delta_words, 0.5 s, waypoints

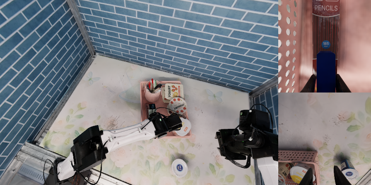R 334 575 66, 3 99 13, 2 13 -99, 36. L 73 713 174, -3 94 33, 99 -1 10, 36. Camera 752, 0 88 47, 100 0 0

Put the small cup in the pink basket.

R right 0 tipaway 0 open 1 L left 3 up 52 near 8 tipaway 0 open 1
